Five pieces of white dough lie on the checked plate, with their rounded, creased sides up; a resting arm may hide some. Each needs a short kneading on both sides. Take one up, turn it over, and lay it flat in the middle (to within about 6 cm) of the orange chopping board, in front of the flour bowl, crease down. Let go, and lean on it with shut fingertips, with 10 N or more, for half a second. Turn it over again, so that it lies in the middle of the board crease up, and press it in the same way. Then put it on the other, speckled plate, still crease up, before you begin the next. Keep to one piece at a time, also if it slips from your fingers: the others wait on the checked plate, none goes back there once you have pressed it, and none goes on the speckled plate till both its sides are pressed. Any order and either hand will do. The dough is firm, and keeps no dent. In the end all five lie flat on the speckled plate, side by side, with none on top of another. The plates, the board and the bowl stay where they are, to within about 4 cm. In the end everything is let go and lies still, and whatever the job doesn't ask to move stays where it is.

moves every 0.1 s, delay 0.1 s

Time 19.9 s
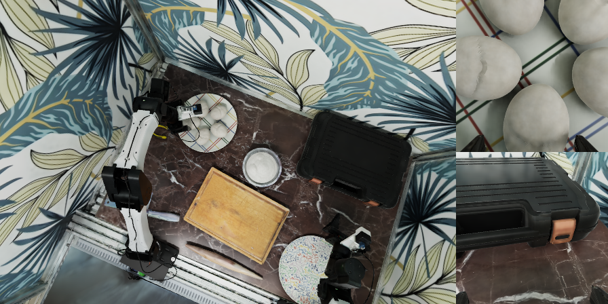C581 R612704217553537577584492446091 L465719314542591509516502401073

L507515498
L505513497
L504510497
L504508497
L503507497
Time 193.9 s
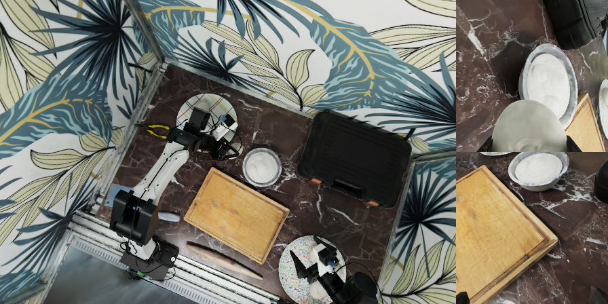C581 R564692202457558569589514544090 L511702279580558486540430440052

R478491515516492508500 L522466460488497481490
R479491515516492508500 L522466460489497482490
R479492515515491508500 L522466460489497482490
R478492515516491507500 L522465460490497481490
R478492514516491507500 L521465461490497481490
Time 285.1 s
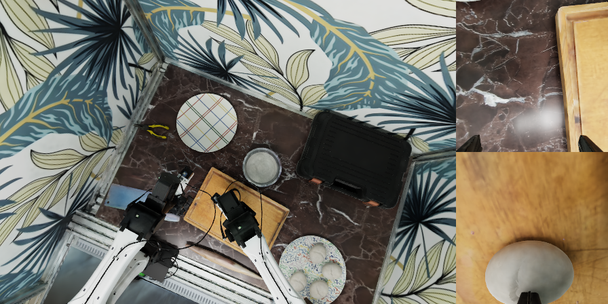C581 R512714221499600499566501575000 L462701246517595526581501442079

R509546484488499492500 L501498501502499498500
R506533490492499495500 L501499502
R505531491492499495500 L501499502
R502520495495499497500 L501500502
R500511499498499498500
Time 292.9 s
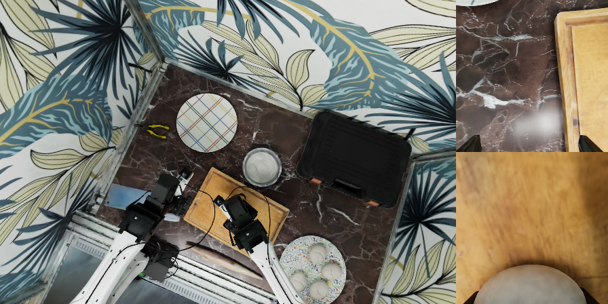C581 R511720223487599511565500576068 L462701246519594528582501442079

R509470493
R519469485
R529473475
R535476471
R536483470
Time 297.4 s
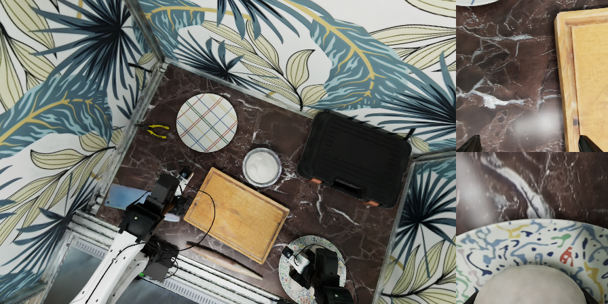C581 R568724180487599510565501576068 L462701246519594528582501442079

hold
R501500499500500499517
R501500499500500499517
R501500499500500499513
hold
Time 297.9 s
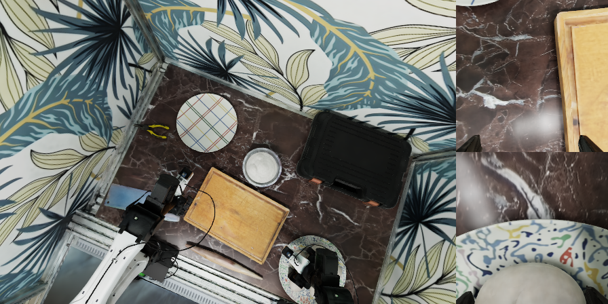C581 R568724180487599510565501576083 L462701246519594528582501442079

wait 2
R501490499
R502480499
R503470498
R505462499
R506461496
R507463492
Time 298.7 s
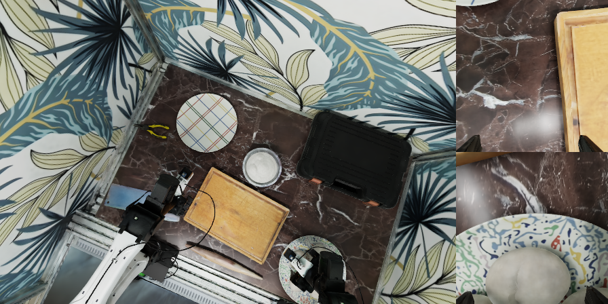C581 R569714180487598513565498576083 L462701246519594528582501442079

R506464489496500500500
R506464489496499500500
R504474490497499500500
R502484492
R500493492
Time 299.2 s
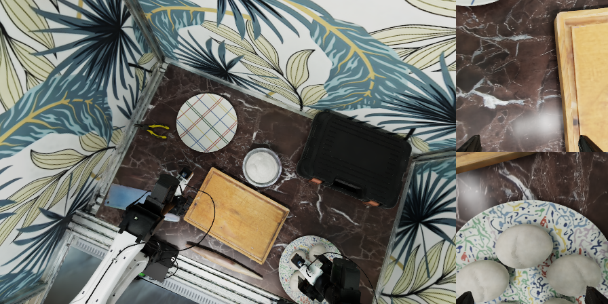C581 R571704178487598512565499576083 L462701246519594528582501442079

R500495496
R501495499
R501495500
R501495501
R501496501
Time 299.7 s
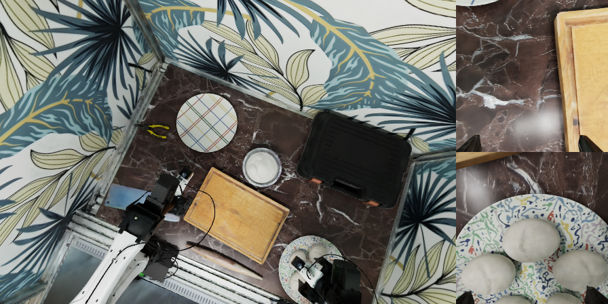C581 R571703177487599510564501576083 L462701246519594528582501442079

R500497501
hold
hold
hold
hold
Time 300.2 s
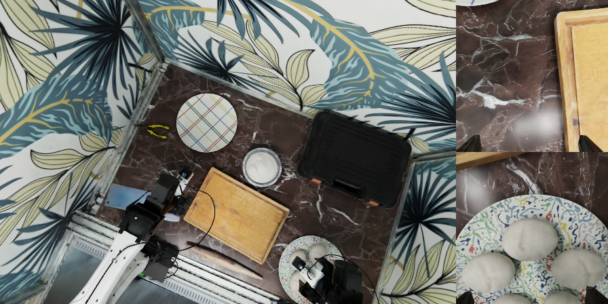C581 R571703177487599510564501576083 L462701246519594528582501442079

hold
hold
hold
hold
hold
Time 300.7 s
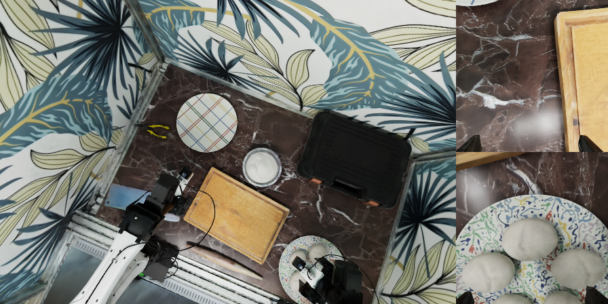C581 R571703177487599510564501576083 L462701246519594528582501442079

hold
hold
hold
hold
hold
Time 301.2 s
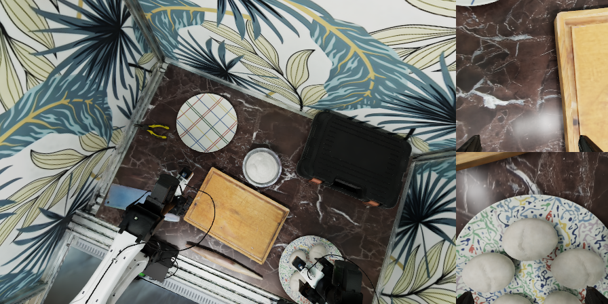C581 R571703177487599510564501576083 L462701246519594528582501442079

done
